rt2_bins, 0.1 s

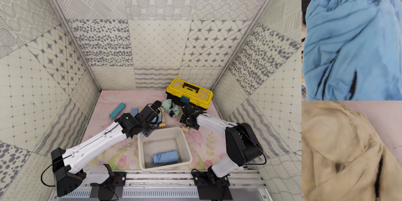R 349 -248 42, 35 -26 -90, -50 -86 5, 89. L 245 71 208, 44 -24 -86, -68 -71 -15, 53. Camera -44 59 800, 63 0 -77, 0 -100 1

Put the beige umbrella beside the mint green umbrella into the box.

0 127 127 125 128 129 128 18 119 112 129 130 130 106 221
